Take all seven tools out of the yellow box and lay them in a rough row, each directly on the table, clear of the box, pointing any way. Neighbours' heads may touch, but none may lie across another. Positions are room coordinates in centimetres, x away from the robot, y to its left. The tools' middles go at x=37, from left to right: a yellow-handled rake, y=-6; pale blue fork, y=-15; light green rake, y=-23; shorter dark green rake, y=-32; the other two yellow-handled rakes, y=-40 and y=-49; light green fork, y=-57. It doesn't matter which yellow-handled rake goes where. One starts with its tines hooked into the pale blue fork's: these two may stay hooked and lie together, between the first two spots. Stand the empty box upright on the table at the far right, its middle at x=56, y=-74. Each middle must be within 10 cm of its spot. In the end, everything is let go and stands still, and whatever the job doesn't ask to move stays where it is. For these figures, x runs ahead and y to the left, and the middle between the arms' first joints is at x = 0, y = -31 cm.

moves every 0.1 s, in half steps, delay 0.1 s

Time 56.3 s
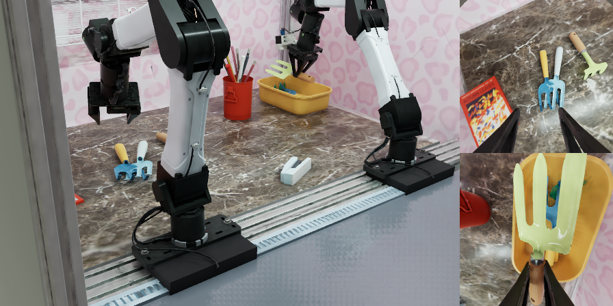C524 R553611663482597513574504568021 L435604534482583552597506525058

R498506499
R500506500
R500506500
R500506500
R500506500
R504492477
R506478453497502500490
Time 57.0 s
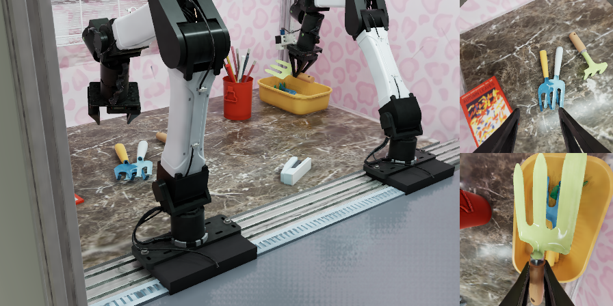C524 R553611663482597513574505568021 L435605534482583552597506525058

R510468428496504502490
R507454420499504504490
R498464415499504507490
R490482411498504509490
